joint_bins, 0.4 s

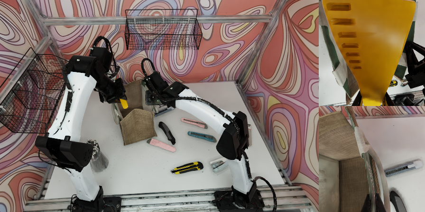R joints 45 120 118 -48 16 35, 426 51 220, 63 24 -74, 13 -97 -20, 7. L joints -13 105 127 -93 14 -29, 355 181 304, 26 -30 -92, 19 -91 36, 25. Camera -110 46 827, 62 -3 -78, -5 -100 0

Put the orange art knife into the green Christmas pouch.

128 128 128 128 128 128 4 131 141 140 130 130 114 42
